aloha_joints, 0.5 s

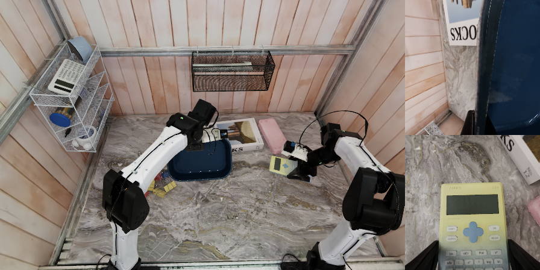R joints -14 100 77 -63 -33 -83, 343 -296 116, 18 52 -84, 94 -35 -2, 79. L joints -34 112 111 -60 -18 58, 424 79 213, 56 0 -83, -83 -5 -56, 5. Camera -118 60 886, 64 -1 -77, -3 -100 -1
[-0.590, 1.951, 1.941, -1.054, -0.315, 1.009, 0.05, -0.240, 1.749, 1.340, -1.099, -0.567, -1.447, 0.90]

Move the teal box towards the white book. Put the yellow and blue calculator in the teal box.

[-0.671, 2.170, 2.146, -1.331, -0.231, 0.794, 0.00, -0.240, 1.749, 1.340, -1.099, -0.567, -1.447, 0.77]
